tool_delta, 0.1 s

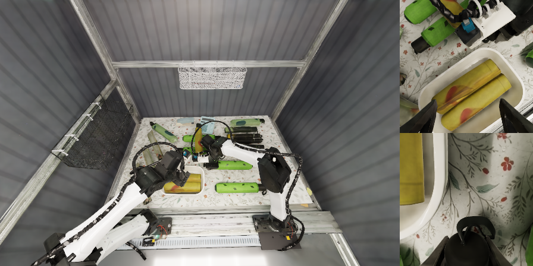R 47 750 351, -21 98 0, 0 0 100, 40. L -97 618 262, 28 83 48, 81 7 -58, 70. Camera 795, -1 77 63, 100 1 0

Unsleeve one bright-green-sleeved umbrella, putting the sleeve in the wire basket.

R505494436501498500460 L501503500499500501501
